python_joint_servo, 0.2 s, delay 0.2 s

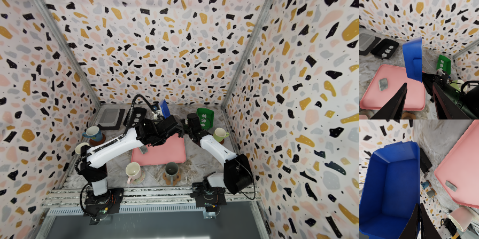R joints 22 73 48 -1 -29 100, 327 -86 226, 55 74 -38, -52 -5 -85, 4. L joints -71 108 123 -71 -51 -68, 262 -45 347, 86 -8 -51, 8 -96 28, 47. Camera -180 -62 891, 64 -9 -76, -8 -100 5
right.servo_j([0.382, 1.280, 0.837, -0.025, -0.507, 1.750])
right.gripper.move(0.004)
left.servo_j([-1.233, 1.877, 2.144, -1.247, -0.886, -1.185])
left.gripper.move(0.047)

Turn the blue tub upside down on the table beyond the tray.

right.servo_j([0.381, 1.285, 0.837, -0.021, -0.505, 1.745])
right.gripper.move(0.000)
left.servo_j([-1.233, 1.877, 2.141, -1.245, -0.886, -1.185])
left.gripper.move(0.046)
